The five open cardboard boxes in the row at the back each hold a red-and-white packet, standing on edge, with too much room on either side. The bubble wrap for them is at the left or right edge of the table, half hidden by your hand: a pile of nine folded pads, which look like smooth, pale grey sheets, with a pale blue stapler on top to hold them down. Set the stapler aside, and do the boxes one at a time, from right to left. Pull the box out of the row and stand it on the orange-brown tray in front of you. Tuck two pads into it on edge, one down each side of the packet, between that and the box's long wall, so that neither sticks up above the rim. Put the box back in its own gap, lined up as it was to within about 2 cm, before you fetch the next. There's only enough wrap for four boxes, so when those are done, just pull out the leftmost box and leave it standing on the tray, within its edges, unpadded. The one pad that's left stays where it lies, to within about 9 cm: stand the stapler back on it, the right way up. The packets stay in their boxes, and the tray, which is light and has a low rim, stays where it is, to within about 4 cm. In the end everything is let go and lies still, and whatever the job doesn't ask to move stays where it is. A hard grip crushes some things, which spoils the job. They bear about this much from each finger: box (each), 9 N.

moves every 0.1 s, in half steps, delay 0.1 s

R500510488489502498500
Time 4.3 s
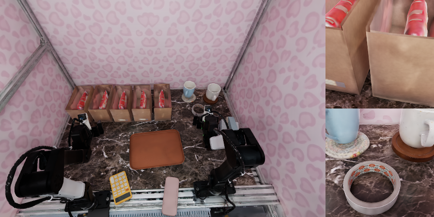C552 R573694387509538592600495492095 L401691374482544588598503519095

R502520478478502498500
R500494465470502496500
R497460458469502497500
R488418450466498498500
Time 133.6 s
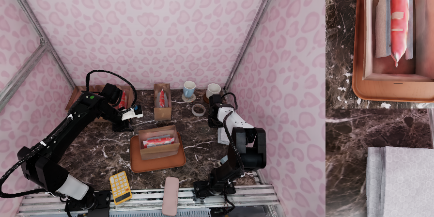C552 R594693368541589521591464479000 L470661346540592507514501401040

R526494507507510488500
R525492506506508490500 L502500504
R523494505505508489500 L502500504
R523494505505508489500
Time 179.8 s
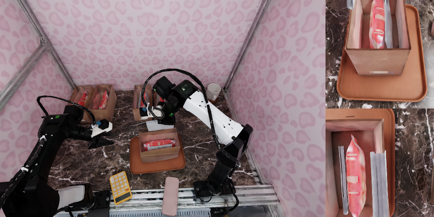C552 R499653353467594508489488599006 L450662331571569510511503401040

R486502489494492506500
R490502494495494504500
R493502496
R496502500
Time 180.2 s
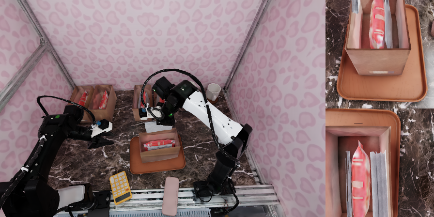C552 R497653351465594504486490598006 L450662331571569510511503401040

hold
hold
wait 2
R494508510505502503500
R486514519509502508500
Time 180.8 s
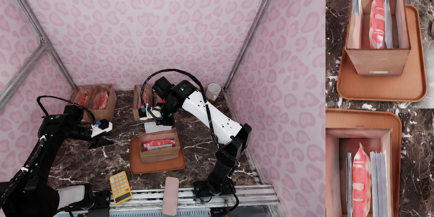C552 R496653352464593504485490598006 L450662331571569510511503401040

R485542521509504508500
R487560520509504508500
R493568515507504507500
R496564514509504508500
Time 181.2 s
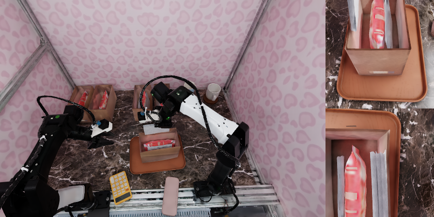C552 R494665353464593504485490598006 L450662331571569510511503401040

R499560513509504508500
R500560512509504508500
R502554513509504508500
R501550514507504507500
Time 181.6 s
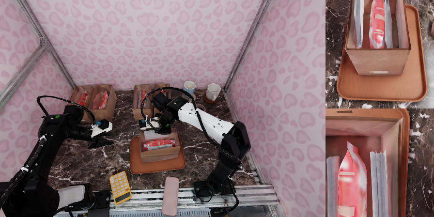C552 R494679353465593504485490598006 L450662331571569510511503401040

R503546514507504507500
R503548514506504506500
R511548505502504501500
R516542501498504499500
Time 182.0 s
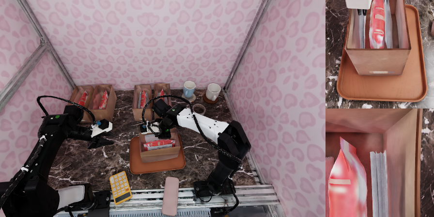C552 R494687353464593505485489598006 L450662331571569510511503401040

R513526501
R512516503
R510510504
R511510502
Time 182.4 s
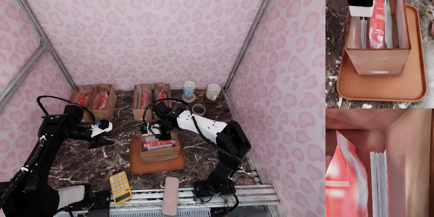C552 R495690353464593505485489598006 L450662331571569510511503401040

R513510501
R514510499
R513508498
R507504500
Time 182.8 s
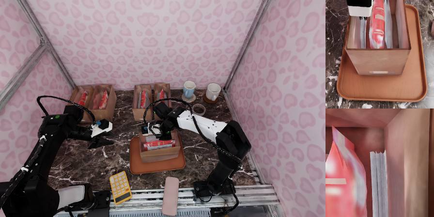C552 R496691353464593505486490598006 L450662331571569510511503401040

hold
hold
hold
R501498498500500500514
R501498498500500500508
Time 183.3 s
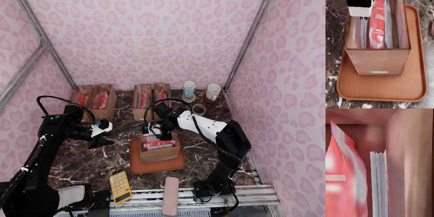C552 R496691353465593505486490599010 L450662331571569510511503401040

hold
hold
hold
hold
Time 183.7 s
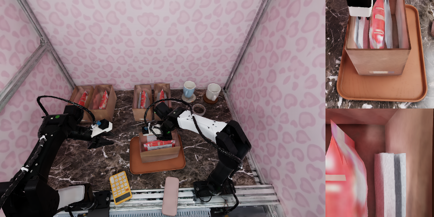C552 R496691353465593504486490599014 L450662331571569510511503401040

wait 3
R507490493496500495500
R510480487492500490500
R512442491492502490500
R509406501496506491500
R539398521505530491486
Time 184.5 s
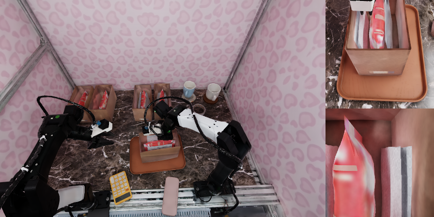C552 R497684353467594502486493599014 L450662331571569510511503401040

R573408533509554489485
R630440540512580484500 L502506515497492512500
R661456552517598484500 L504514531493484526500
R676472554519604484500 L531510549491480546500
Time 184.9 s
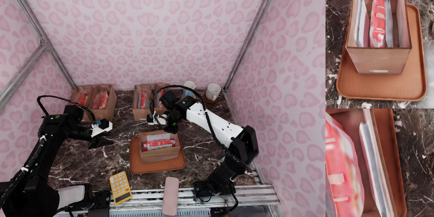C552 R513671358472594518517486598000 L450663331569572510513500401040

R681486550516606482500 L553500566492478559500
R676500554517608484500 L575490572495484561500
R674506558518610485500 L581490574497486559500
R668520559523610486500 L567492560499490544500
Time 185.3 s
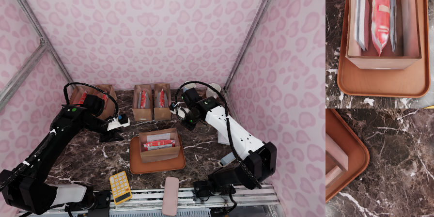C552 R544670363494594532564479574000 L464662338547588505511500401040

R663526567527612486500 L551492543501494529500
R657544566529612487500 L521496523501496514500
R656554568532612487500 L509494515503498507500
R650572562528610485500 L503496511
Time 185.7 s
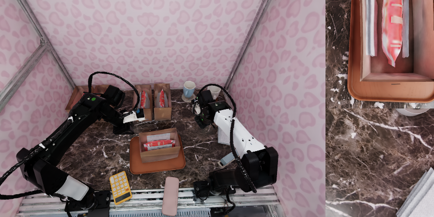C552 R570678367520591536591470528000 L471661342538592504511500401040

R649584556525608482500 L503496511
R630578548519594484500 L504496512
R617568539517580484500 L504498512
R584544528513556487500 L504498512
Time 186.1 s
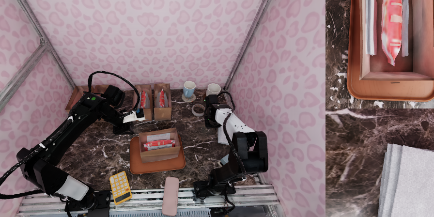C552 R591693368540589523592464482000 L471661342538593504511500401040

R558532517507536488500 L505498510
R534514514505520489500 L505498508
R521506511504512490500 L503498507
R517500510504510490500 L502498504
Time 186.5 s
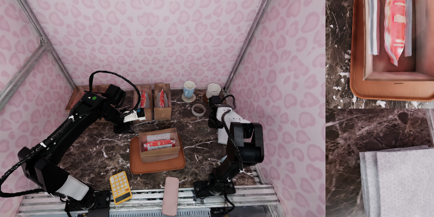C552 R595697369543588519588463471000 L471661343537593505511501401040

R517498510504508490500 L502498504
R517498510504508490500 L502498504
R517498510504506490500
R515496509502506492500
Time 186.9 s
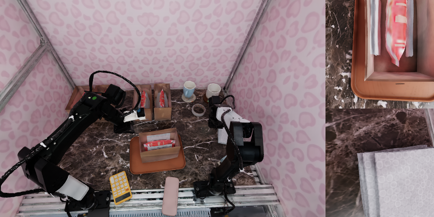C552 R596697369544588518587462469000 L471661343537593506511501401040

R511494509503504495500
R507494507
R503494507
R500496504
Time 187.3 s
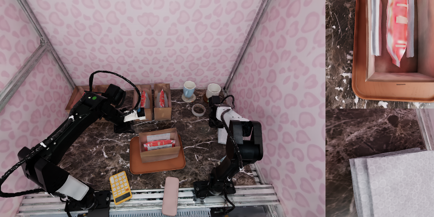C552 R598697369547586518585460467000 L471661343537593506511502401040

hold
hold
hold
hold
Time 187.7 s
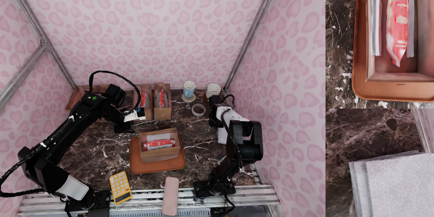C552 R598697370548586518585460467000 L471661343537593506511502401040

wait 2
L513504513503498499492
L525508525505496496492
L553524540507494497495
L571538549507494497500
L589552555504496498500
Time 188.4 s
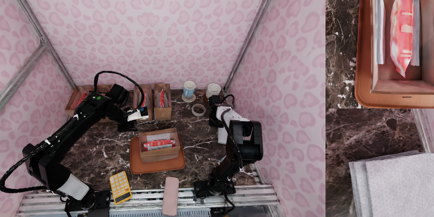C552 R598697370548586518585460467000 L478664347538592507511503401032

L594558558504494498500
L581556552507494497500
L569554540507496497500
L550548529507496497500
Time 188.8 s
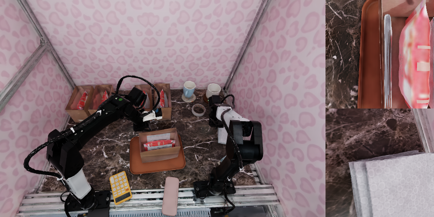C552 R598697370548586518585460467000 L492675353538592506511502401032

L539552521506496499500
L528556512
L520566505499498502500
L512562503
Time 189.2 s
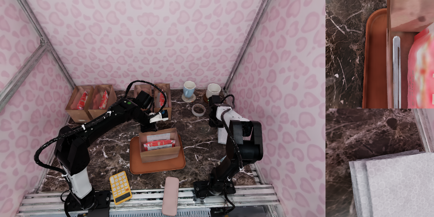C552 R598697370547586518585460467000 L498682355539592508511504401032

L508556502
L504548498498498503500
L500542496
L499534494497498505474
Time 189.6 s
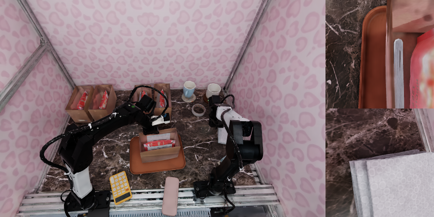C552 R598697370547586518585460467000 L500687355539592507511503401032

L493530493496498507474
L490524496494500506489
L486524501493500507500
L485524505487502506500
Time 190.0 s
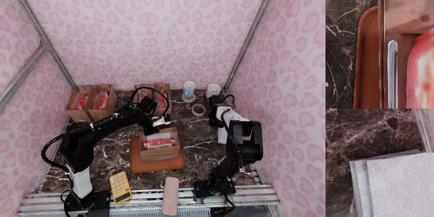C552 R598697370547586518585460467000 L500688355539592507511503401004

L484522507482502506500
L482520510478502505500
L477516511478500505500
L475504503481500507500
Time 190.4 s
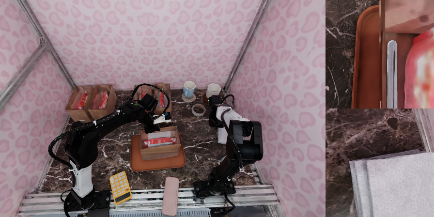C552 R598697370547586518585460467000 L501688358539592501511497401004

L472494492486498510500
L477464488492496509500
L481434493496494507500
L460412508504474500500
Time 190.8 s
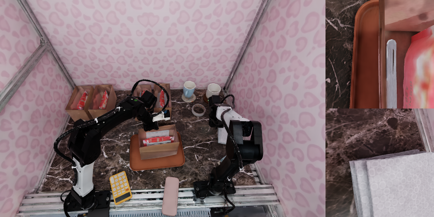C552 R598697370547586518585460467000 L499687359535594499512494401004

L436404519510454495500
L390428514508432495500
L363438512509420494500
L354454504509414494500
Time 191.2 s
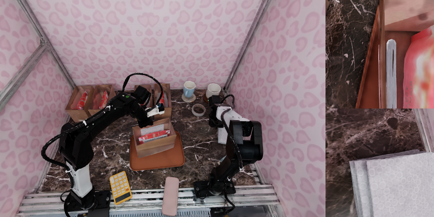C552 R598697370547586518585460467000 L485677361532594509537497407004

L356466501509414494500
L364472496509414494500
L367474495509414494500
L369474495510414495500
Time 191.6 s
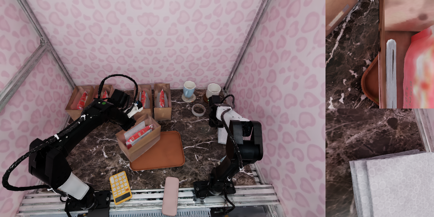C552 R598697370547586518585460467000 L464676359525595520569497427004

L370474493510414495500
L375476489511416497500
L379478487511416497500
L392482485511424497500
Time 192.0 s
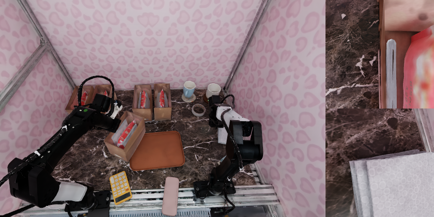C552 R598697370547586518585460467000 L442674357512594531594499466004

L402484484509432496500
L430486487508452498500
L453488492508468498500
L474488496508482498500
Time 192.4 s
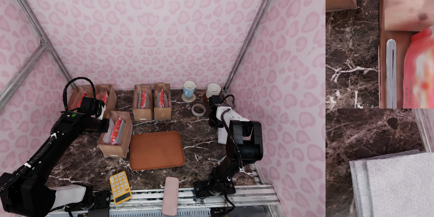C552 R598697370547586518585460467000 L430673355504594534600499492004

L483490497508488498500
L488488500508492498500
L491488499508494498500
L491486499508494498500
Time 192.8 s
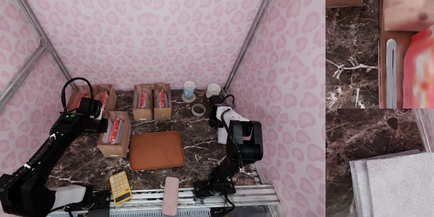C552 R598697370547586518585460467000 L429674355503594534600498495004

L490486501510494499500
L492488502507496500500
L495492504507498500500
L499496506
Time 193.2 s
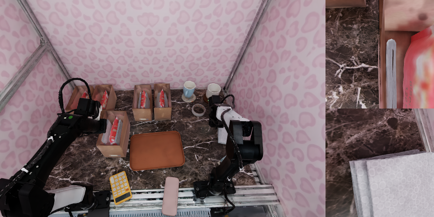C552 R598697370547586518585460467000 L428673354503593535600498496004

L499498506
L500496507
L500496507
L500496504
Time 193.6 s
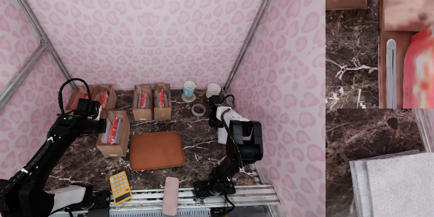C552 R598697370547586518585460467000 L428672355503593537600498497004

hold
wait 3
L502498515
L503496533503502499500
L502496569
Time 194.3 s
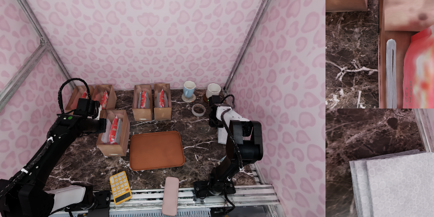C552 R598697370547586518585460467000 L427672355503593537600498497004

L503494603503504499500
L501492628503504499500
L503492636503506499500
L504494631501506498500
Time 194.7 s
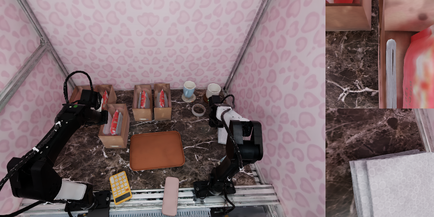C552 R598697370547586518585460467000 L426673372501593536600499499004

L507498626497506498500
L505502621495506497500
L505508614492506498500
L505512611490506496500
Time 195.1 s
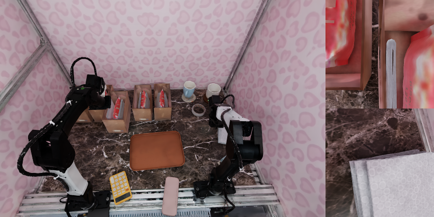C552 R598697370547586518585460467000 L425672395501592538600499498004

L504514608489506498500
L505526602495506497500
L507540591499506497500
L507558561498506496500
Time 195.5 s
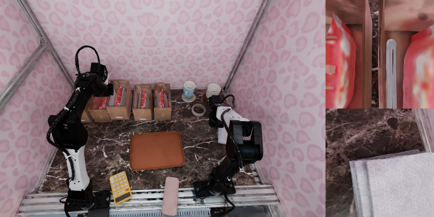C552 R598697370547586518585460467000 L425672414501591540600499498004

L509566546499506497500
L508568529
L508566521499504497500
L509564512
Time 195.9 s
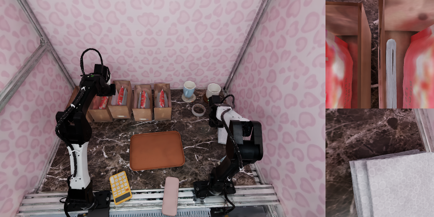C552 R598697370547586518585460467000 L425681420501591540600499498004

L507560507495504497500
L508556502495504497500
L507550500495504497500
L508542498495504497500
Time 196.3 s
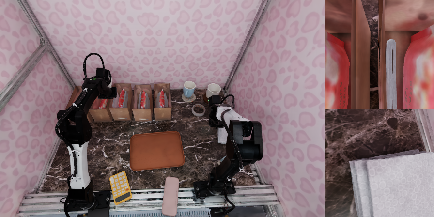C552 R598697370547586518585460467000 L425687420501592539600499498004

L507532497494504499500
L507520500497504498509
L507520500497504498509
L508522498494504499505
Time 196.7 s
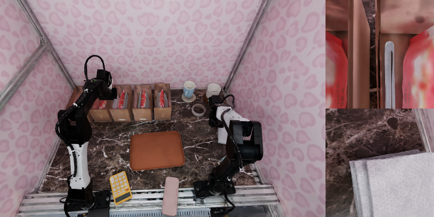C552 R598697370547586518585460467000 L425688421502592540600499498010

L506526490491504499500
L506528487488504500500
L506528487488504500500
L503520476486502501500
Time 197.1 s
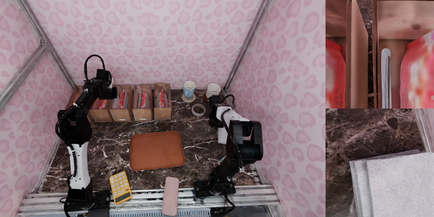C552 R598697370547586518585460467000 L425688421503591541600498497012

L502510466483502501500
L503484462483502501500
L501456463487502502500
L499428471494502501500
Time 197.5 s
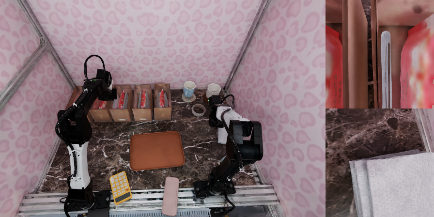C552 R598697370547586518585460467000 L425687418503593536600498496012

L495418471500504500500
L464420445501502503517
L433422421504502505517
L404418394503498507509
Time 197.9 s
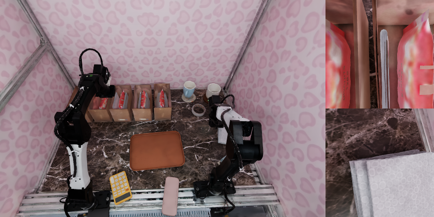C552 R598697370547586518585460467000 L424679414503594535600499495024

L393414384503498507500
L408426398504498505500
L426446407500500504500
L451470430498500503500
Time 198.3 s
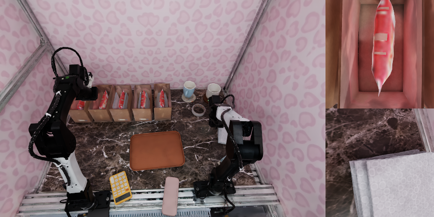C552 R598697370547586518585460467000 L404664397499592538600502500029

L468484450497500501500
L487492468
L498496477
L503494480
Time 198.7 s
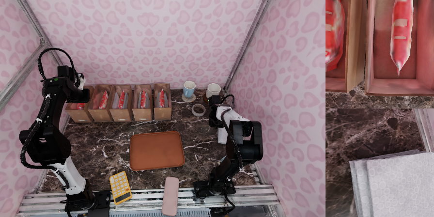C552 R598697370547586518585460467000 L400663393498593538600502500029

L503494483
L503492483
L503492483
L502492485
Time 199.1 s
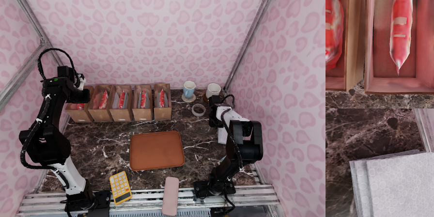C552 R598697370547586518585460467000 L400663392498593537600502500029

L501494491
L500500496
L498504499
L498506499
